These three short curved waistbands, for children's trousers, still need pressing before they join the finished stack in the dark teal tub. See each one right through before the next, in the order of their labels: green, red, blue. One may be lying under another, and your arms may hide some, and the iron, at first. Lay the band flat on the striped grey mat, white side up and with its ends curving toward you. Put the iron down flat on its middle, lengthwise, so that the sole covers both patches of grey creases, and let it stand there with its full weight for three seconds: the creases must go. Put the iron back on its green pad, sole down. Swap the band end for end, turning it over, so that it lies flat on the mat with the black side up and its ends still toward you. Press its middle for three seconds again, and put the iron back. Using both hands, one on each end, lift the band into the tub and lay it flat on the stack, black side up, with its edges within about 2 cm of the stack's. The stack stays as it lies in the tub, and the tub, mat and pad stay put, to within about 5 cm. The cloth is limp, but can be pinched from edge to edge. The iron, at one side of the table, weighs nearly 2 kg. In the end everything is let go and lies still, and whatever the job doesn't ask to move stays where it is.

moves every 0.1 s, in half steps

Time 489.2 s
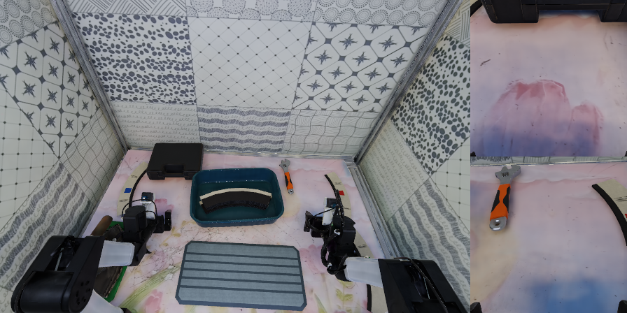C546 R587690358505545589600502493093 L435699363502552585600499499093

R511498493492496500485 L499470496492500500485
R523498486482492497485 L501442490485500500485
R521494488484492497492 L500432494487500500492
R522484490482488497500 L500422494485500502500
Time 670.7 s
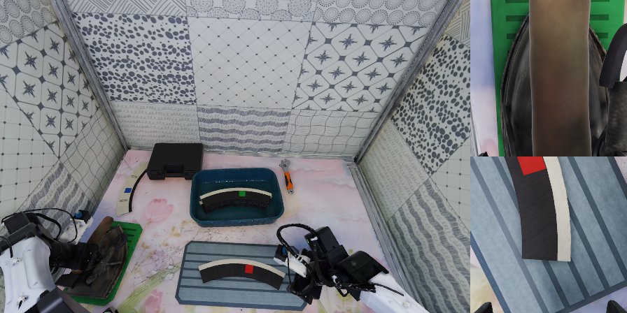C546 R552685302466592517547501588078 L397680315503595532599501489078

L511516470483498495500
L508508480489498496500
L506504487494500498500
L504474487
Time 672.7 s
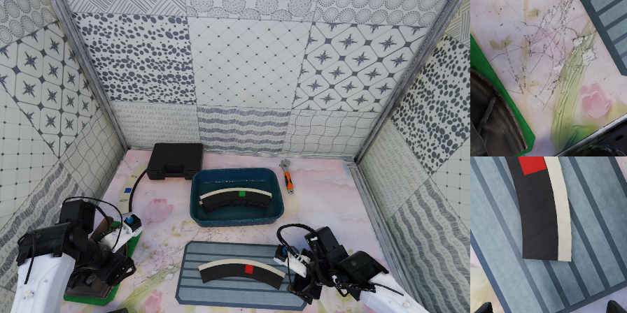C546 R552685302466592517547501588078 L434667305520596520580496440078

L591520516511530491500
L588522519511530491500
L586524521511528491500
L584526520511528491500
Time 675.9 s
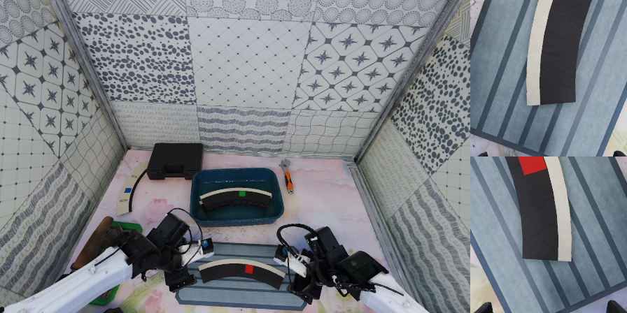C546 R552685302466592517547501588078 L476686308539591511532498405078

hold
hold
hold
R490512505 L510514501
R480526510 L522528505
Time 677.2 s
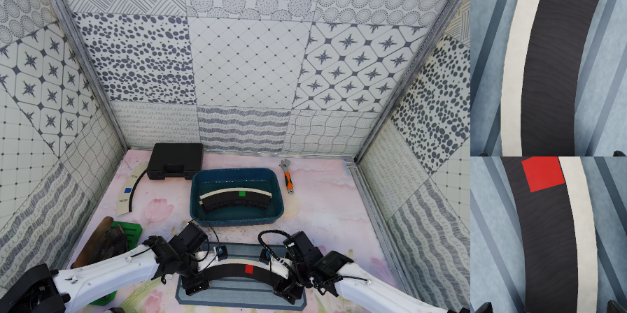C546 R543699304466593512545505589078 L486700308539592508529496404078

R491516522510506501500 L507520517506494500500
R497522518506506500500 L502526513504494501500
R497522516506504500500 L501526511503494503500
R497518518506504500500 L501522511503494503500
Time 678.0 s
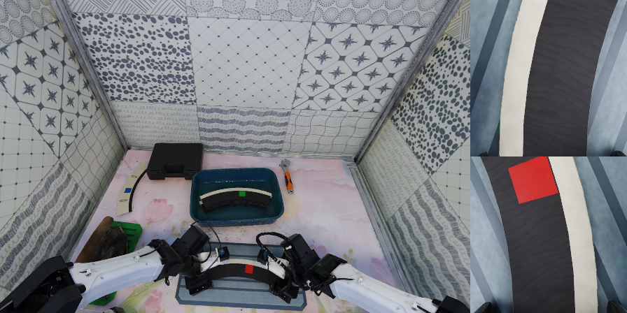C546 R541703306464592515545503589078 L487704310541591510530497405078

R503512505 L494516505501494504500
R505512504499504496500 L493516502500496506500
R506512502499504496500 L491514501500496508500
R506512502499504496500 L489514501498496508500
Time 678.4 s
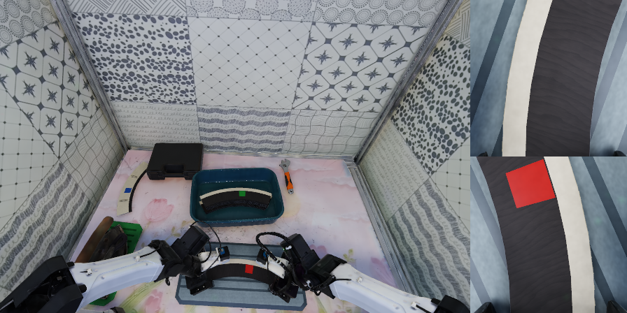C546 R541703306463592517545502589078 L488704310542590511530498405078

R506512500499504496500 L490514499498496508500
R507512498497504495500 L490514499498496508500
R508510496497502495500 L490514499498496508500
R508510496495502494500 L489514496498496508500
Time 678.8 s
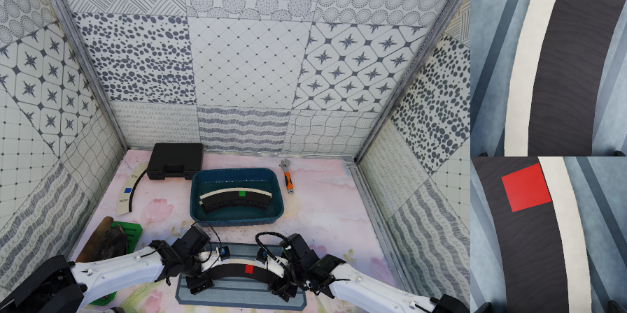C546 R540703307463591518546501589078 L488704311542590512530499405078

R508510494495502494500 L489514496496496507500
R508510494495502494500 L489514495496496507500
R508510494495502494500 L489512495496498507500
R508510494495502494500 L489514495496498507500
R508510494495502494500 L489512495494498506500
R508510494495502494500 L489512495494498506500
R508506494495502494492 L489508495494498506492
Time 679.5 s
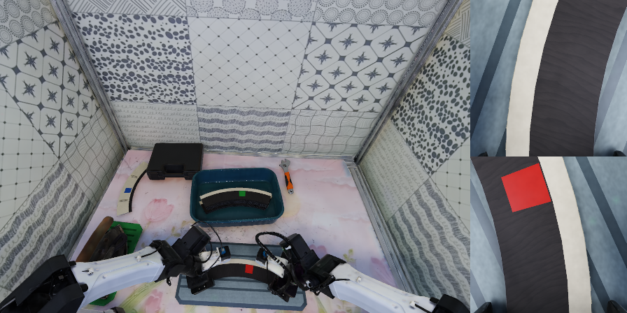C546 R540703307463591518546501589077 L488705311541590513531499405077

R508502494495502494492 L488504492496498507492
R508502494495502494484 L488504492496498507484
R508502494495500494484 L488504492496498507484
R509502492495500494484 L488504492496498505484
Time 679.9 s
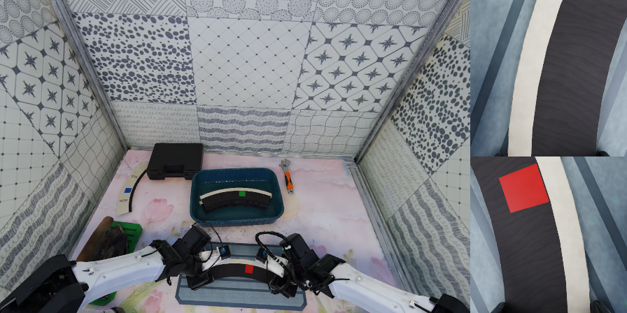C546 R540703307464591518547501588057 L488705312541590513532499405057

R509502492497500495484 L488504492496500505484
R506478494497500495484 L490480493496500505484
R506452494497500495484 L490456491494500505484
R503418497497500497492 L494420494496500505492
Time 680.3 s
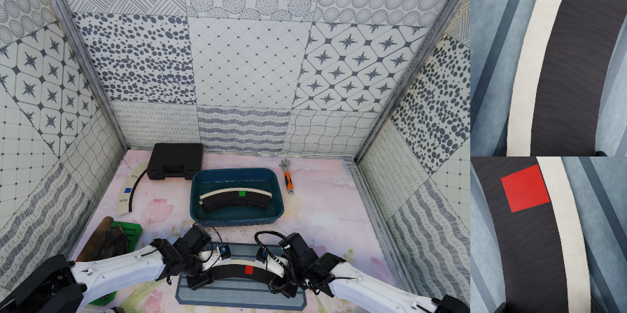C546 R540702306465592516547503588055 L488704311540591511532498405055

R503392499501500498492 L497390497499500502492
R502414501503500499492 L495412496501500503492
R503446499 L493446496
R503476497 L493476496
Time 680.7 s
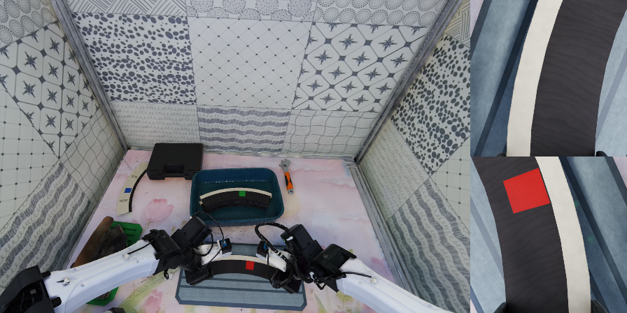C546 R540691307466592516547502588055 L488692311539591511532498405055

R504482499 L494482498
R503482503 L496482501
R503482505 L497482501
R503482505 L497482501
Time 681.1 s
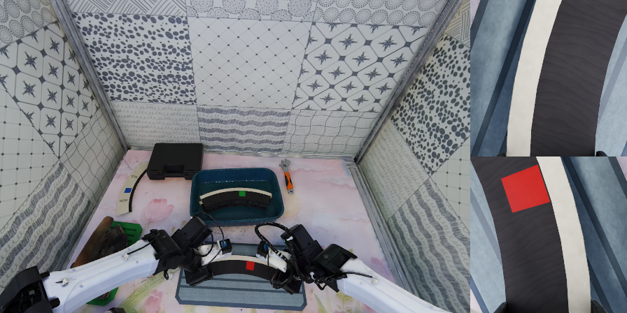C546 R540690306466593515547503588055 L488691310539592510532497405055

R501486504 L497486501
R501492504 L499492502
R501498503
hold
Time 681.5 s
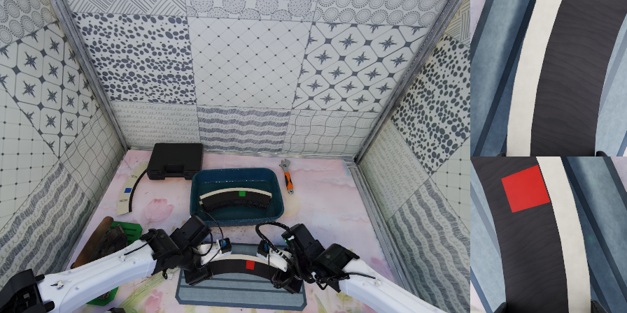C546 R540689306465592516547502588055 L488690310539591511532498405055

hold
R498472520 L498474518
R496446539 L500448534
R494436559 L498438554
R496446568 L498450560
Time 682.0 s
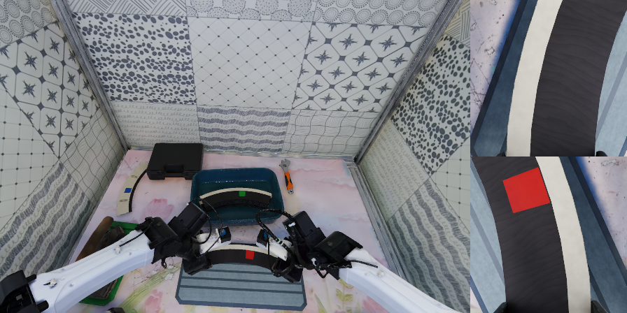C546 R540681311465592518546500589055 L488682315539591513532500405055

R496472574496496499490 L497476562494500500490
R496486579494494500490 L499490565492498500490
R495498584495494503490 L497500568492496500490
R494502586497494503490 L498504573494496498490
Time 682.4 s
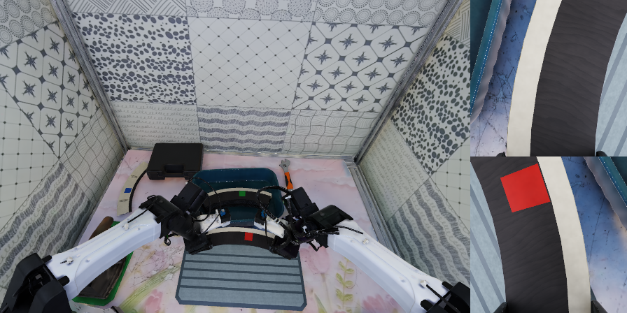C546 R539677326466593516544501590055 L487678329538592514534500406055

R493504588499494504490 L499506575496496499490
R493504590499492502490 L499508577497496497490
R493504590499492502490 L500508580497494497490
R493504590499492504490 L500508580497494497490
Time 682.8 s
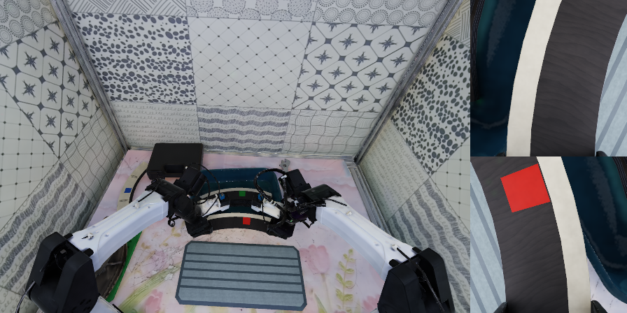C546 R538676340466593515541501591055 L486678341536592514537500407055

R495506591499494504490 L502508580497496495490
R495508591497494503490 L503508583497496495490
R493510588497494503490 L501510582497496495490
R493510588497494503490 L502510580495494494490
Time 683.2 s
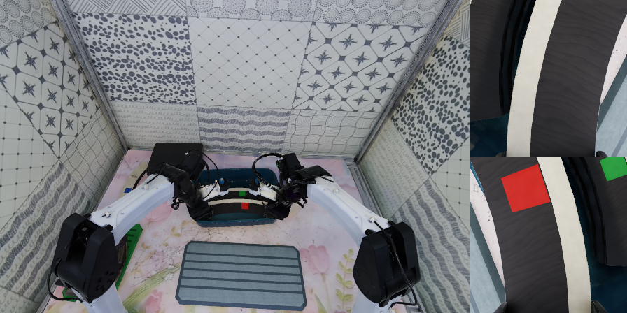C546 R537676353466593514539500592055 L485677353536592516540500408055

R494512586496494505490 L502512580495494494490
R494512586496494505490 L504512581495494494490
R495520584494492505490 L503520578495494494490
R495526582494492505490 L504528575495494494490
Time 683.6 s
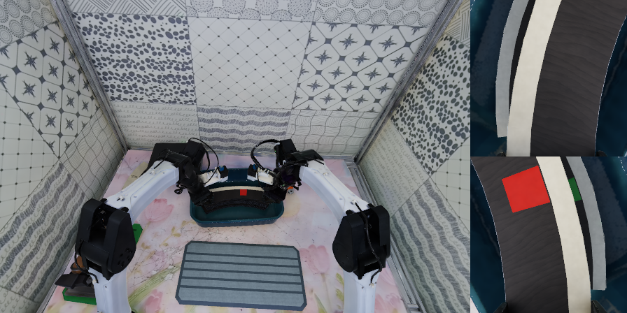C546 R536676370466593514535499594055 L484678368535592518543501410055

R495528551492494504490 L503528549495496494490
R496544532492496506490 L506544533494498494490
R497554522492498506490 L506552521494500494490
R497558529494498506490 L505558525496500492490
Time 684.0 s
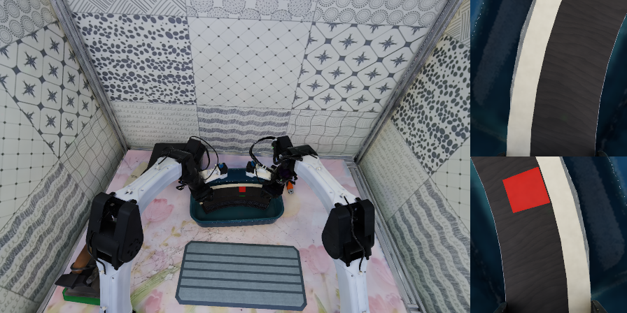C546 R536679375466593512534500594055 L484681372535592516544499410055

R500558527496500505490 L505558523498500493490
R502552521 L507552519500500494490
R501544517503500505490 L506550514
R502544515 L505548512
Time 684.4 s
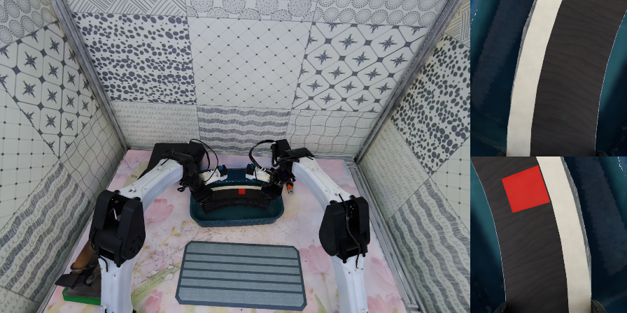C546 R536685377465593510534503594055 L484686374535592516545498410055

R500542513 L505548510
R502538515 L505544510
R502538513 L503544509
R502536515 L503544509
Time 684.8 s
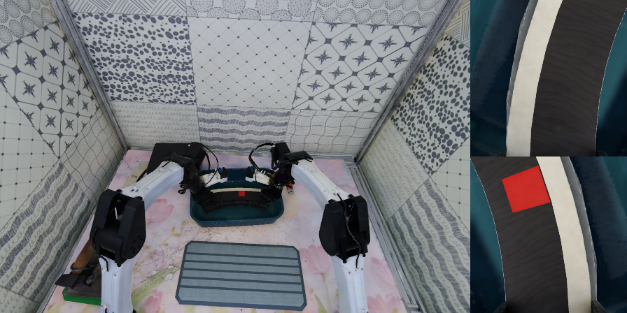C546 R536689377465593509534503594055 L484689374535592516544498410055

R502532513 L503538509
R502524513 L503534509
R502522513 L503530509
R503520511 L504528508
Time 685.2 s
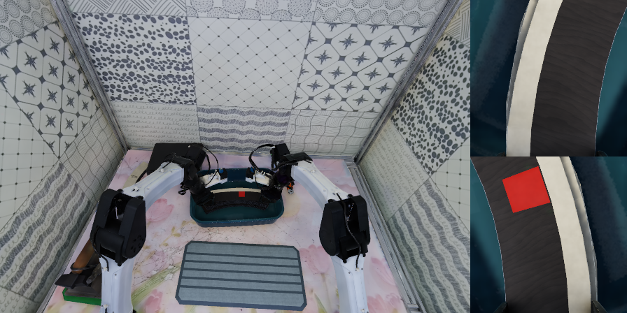C546 R536690377465593510534503594055 L484690374535592516544499410055

R503520511 L502528507
R501520511 L502528507
R501518509 L503524505
R500514506 L504516501
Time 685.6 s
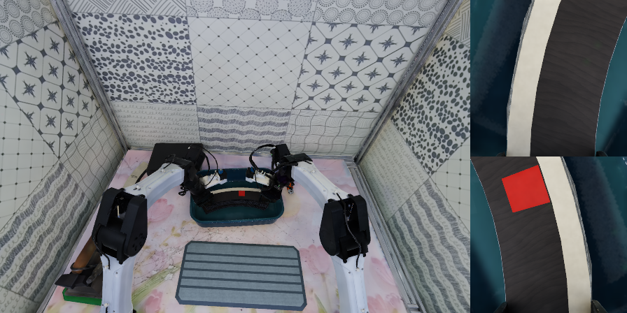C546 R536691378464593512534501594055 L484693375536592516545498411055

R501514503 L504506499
R500512500 L503504497
R499508497 L501502496
R499504497 L501502496
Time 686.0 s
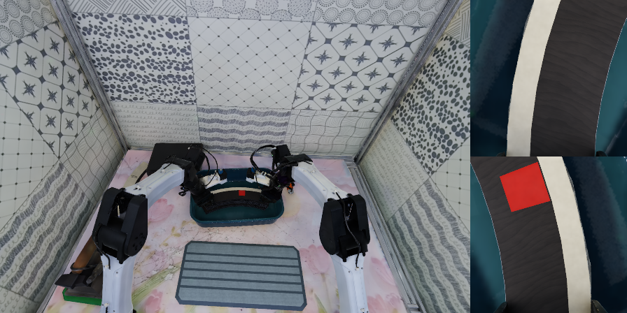C546 R536692379463592511534502594055 L484693375537592516545498410055

L502502494
L502502494
L501502496
L501502496
L501502496
L501502496
L501502496
R500502500498500499525 L503502497500500500524
R500502500498500499525 L503502499500500500524
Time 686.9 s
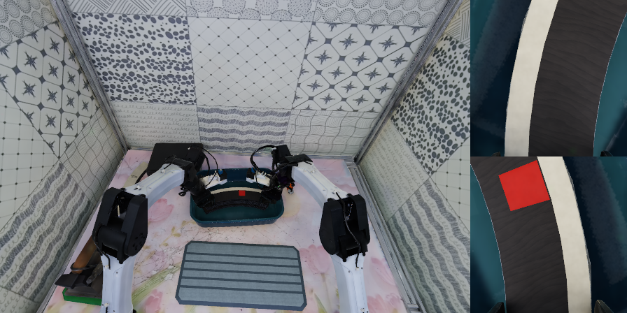C546 R537693379464593511534502594070 L484694375537592515544497410069

R500500500498500499517 L503500499500500500517
R496494499 L502492507
R496488499 L503490509
R496488501 L503490509
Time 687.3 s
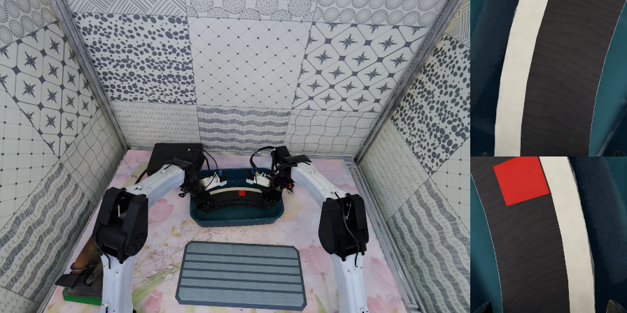C546 R537694378465593510534503594078 L484695374536592514545496411078

R497488501 L501490509
R497488501 L501490509
R498458499 L500456508
R498426499 L500424508
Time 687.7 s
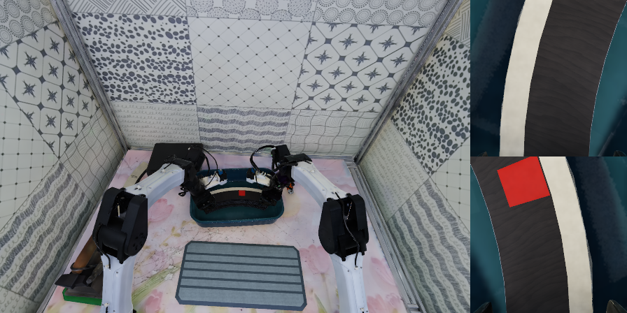C546 R537691379464593510534503594078 L484692375537592515545496411078

R518410489505506506500 L474412504502488501500
R539420470504512508500 L448418492497478501500
R562452444501516509500 L420444481491466503500
R572452445507522513500 L402450484492458504500
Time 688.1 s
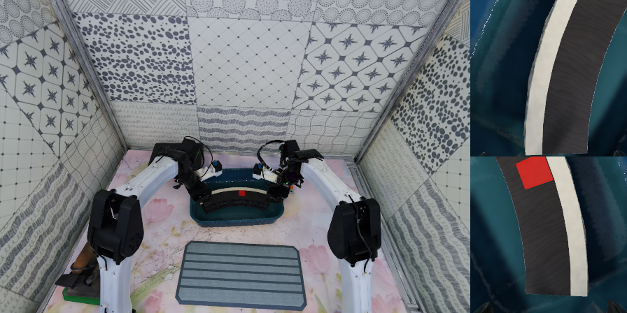C546 R544683374464593512539503592078 L478683376536592517553494416078

R570450457515524517500 L397454489496454505500
R563450467521524519500 L396464484496454507500
R560458470521524519500 L398472485493454508500
R560464470522522517500 L398476485493454508500
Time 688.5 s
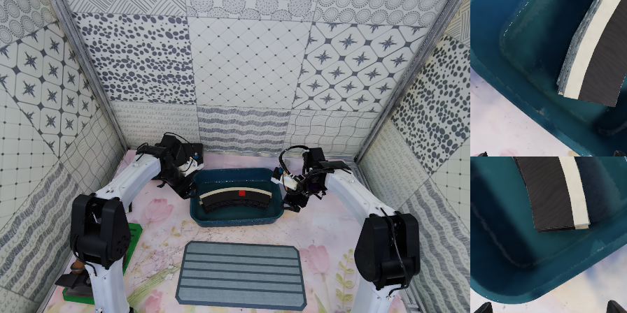C546 R556679365462590520551502586078 L464679376530593521571493430078

R560472469522522517500 L398480485495452509500
R561478467522522517500 L397484482495452509500
R559484466522522517500 L397484482495452509500
R559490466522522517500 L396486484495454509500
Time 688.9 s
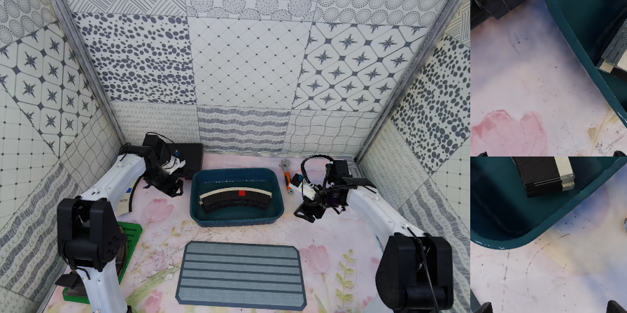C546 R567679358460587529560501580078 L451679375524594523584492447078

R557494465522522517500 L396490484495454509500
R557496465522522517500 L397494482495454509500
R557498465522520515500 L399494481495454509500
R557498465522520515500 L399494481495454509500
